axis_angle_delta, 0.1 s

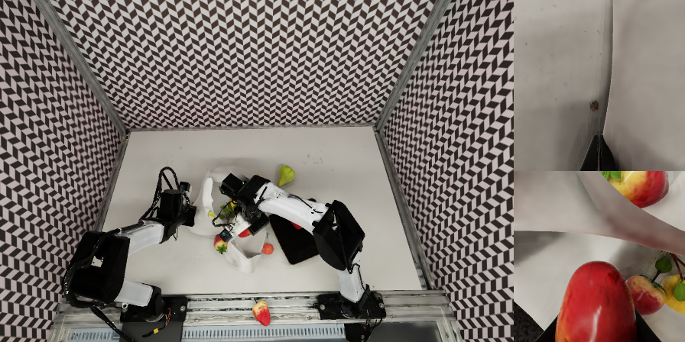R 241 2 94, 1 6 -100, 77 64 5, 51. L 331 233 30, 61 -12 -78, -20 -98 0, 2. Camera -111 -29 978, 54 1 -84, -1 -100 -2

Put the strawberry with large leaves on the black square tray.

right position: -1.3 -2.8 1.0; rotation: 0.06 0.00 -1.00 26.5; gripper: 1.1
left position: 0.0 0.0 0.0; rotation: -0.87 -0.35 -0.35 0.1; gripper: 0.0
